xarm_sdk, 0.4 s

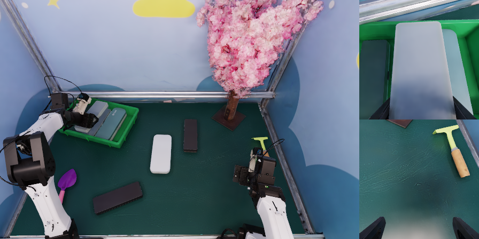R 253 -357 101, 65 -14 -75, -20 -98 0, 92. L 530 356 115, 63 -24 -74, -32 -95 4, 68. Camera -132 -54 891, 65 -2 -76, -1 -100 2
right.set_servo_cartesian([252.7, -356.9, 100.5, 179.7, -41.8, -11.5])
right.set_gripper_position(850)
left.set_servo_cartesian([530.3, 356.5, 115.0, 177.0, -42.2, -16.6])
left.set_gripper_position(631)

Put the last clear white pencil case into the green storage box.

right.set_servo_cartesian([252.6, -356.7, 100.4, 179.8, -41.7, -11.4])
left.set_servo_cartesian([543.0, 369.8, 124.2, 179.7, -44.4, -16.9])
left.set_gripper_position(527)
